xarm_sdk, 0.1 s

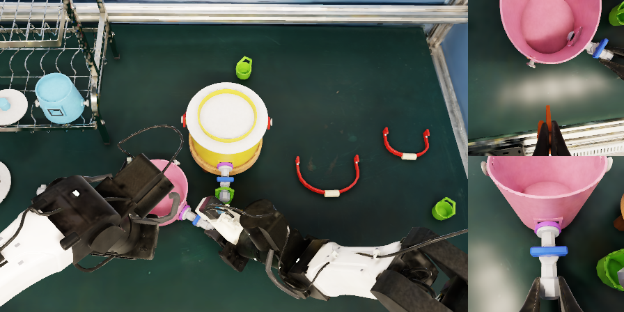R 236 -5 33, 42 66 -63, 85 -53 0, 19. L 190 126 143, 15 -7 -99, -14 -99 5, 4. Camera -4 4 866, 43 -6 -90, -3 -100 5
right.set_servo_cartesian([236.4, -4.8, 32.9, -179.7, -51.3, 57.5])
right.set_gripper_position(166)
left.set_servo_cartesian([189.5, 126.1, 142.8, 176.9, -9.2, -7.4])
left.set_gripper_position(37)

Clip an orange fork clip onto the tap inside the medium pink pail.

right.set_servo_cartesian([236.5, -4.7, 33.0, -179.8, -51.3, 57.5])
right.set_gripper_position(46)
left.set_servo_cartesian([206.6, 127.2, 147.8, 179.5, -7.8, 8.0])
left.set_gripper_position(0)
